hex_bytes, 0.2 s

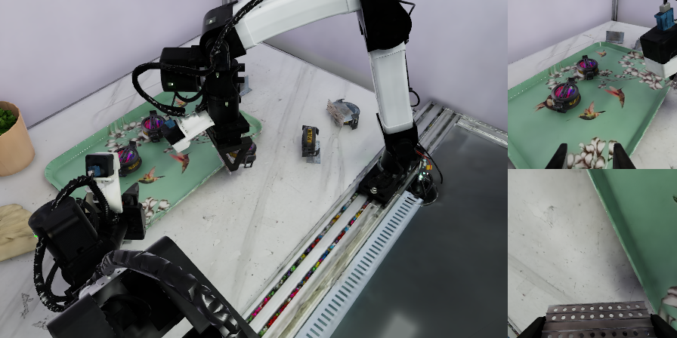R -52 553 532, 0 99 -17, -39 15 91, 75. L -217 511 406, -2 26 97, 100 5 0, 29. Camera 648, 1 75 66, 100 -1 0

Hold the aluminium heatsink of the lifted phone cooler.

91283778B94788C93DA248017FD84D71C85E85AAC8
